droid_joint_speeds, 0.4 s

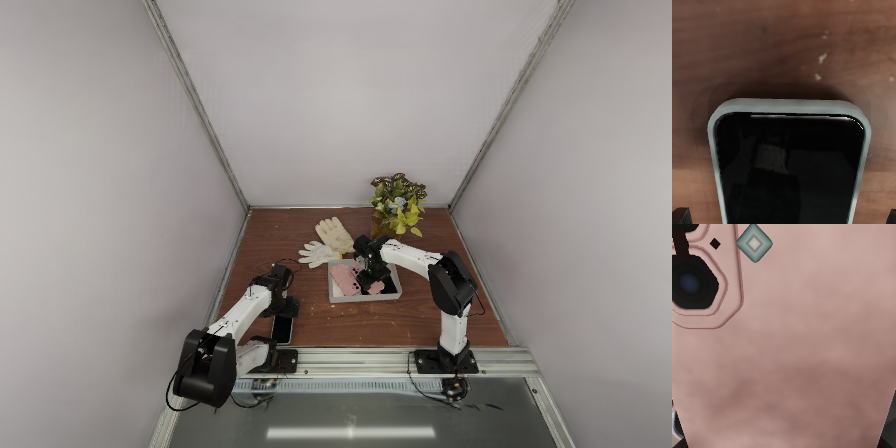R joints 39 112 82 -62 0 4, 274 -79 50, -3 -2 -100, 58 -81 0, 74. L joints -13 66 34 -57 0 -13, 153 274 40, 1 0 -100, 0 -100 0, 94. Camera -132 59 893, 65 1 -76, 0 -100 -1

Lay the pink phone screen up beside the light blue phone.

[-0.13, -0.22, -0.02, 0.01, -0.50, -0.06, 0.40, 0.22, -0.09, 0.25, -0.16, 0.54, 0.25, 0.00]
